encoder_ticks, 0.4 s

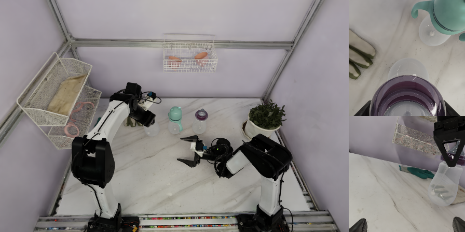R joints 32 113 33 81 -46 -18, 285 23 127, 20 98 -1, 93 -19 32, 92. L joints -11 104 95 -55 13 22, 424 185 180, 37 -31 -88, -59 -80 3, 68. Camera -143 82 870, 65 -3 -76, -2 -100 2
2409,3338,2421,2969,1522,1839,92,1924,3229,3125,1421,2201,2296,68

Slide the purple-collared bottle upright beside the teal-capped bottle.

2409,3338,2421,2969,1522,1839,93,1931,3457,3432,1253,2182,2408,27
